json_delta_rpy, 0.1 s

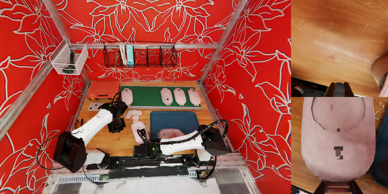R 89 38 62, 49 18 -85, 35 -94 0, 37. L 174 214 101, -2 0 -100, 36 -93 -1, 16. Camera -150 61 856, 63 -4 -78, -3 -100 2

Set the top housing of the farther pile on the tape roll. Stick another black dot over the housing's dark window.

{"right": {"position": {"x": -0.3, "y": -0.4, "z": -0.5}, "rotation": {"roll": -0.1, "pitch": 0.1, "yaw": 0.2}, "grip": 0.26}, "left": {"position": {"x": -0.8, "y": -0.6, "z": 0.1}, "rotation": {"roll": 0.0, "pitch": 0.0, "yaw": -0.3}, "grip": 0.12}}
